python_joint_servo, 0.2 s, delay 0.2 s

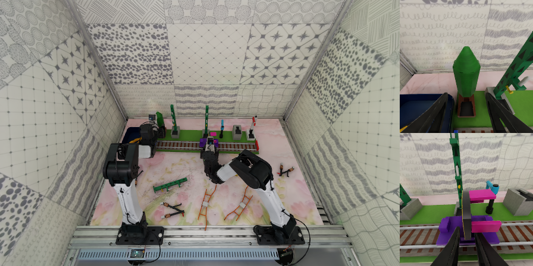R joints 45 133 64 58 47 8, 457 -12 74, 99 -3 -14, -3 -100 -2, 27. L joints -1 116 60 41 2 2, 554 296 133, 96 -4 -26, -4 -100 0, 66. Camera -135 44 878, 64 0 -76, 0 -100 0
right.servo_j([0.790, 2.323, 1.124, 1.018, 0.814, 0.145])
right.gripper.move(0.027)
left.servo_j([-0.015, 2.016, 1.045, 0.709, 0.028, 0.034])
left.gripper.move(0.066)

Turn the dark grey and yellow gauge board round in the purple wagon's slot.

right.servo_j([0.789, 2.323, 1.124, 1.016, 0.814, 0.145])
right.gripper.move(0.000)
